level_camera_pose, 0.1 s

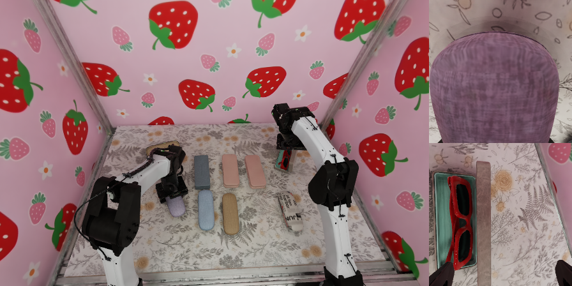R 365 671 553, 52 83 19, 82 -42 -38, 94. L -149 769 366, -1 100 -5, 91 3 42, 63. Camera 805, 1 76 65, 100 -2 0
R591668388552583519582458462094 L463692341499600495591503542063

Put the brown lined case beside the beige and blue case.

R591668388552583519582458462095 L467690333499600498598501519039
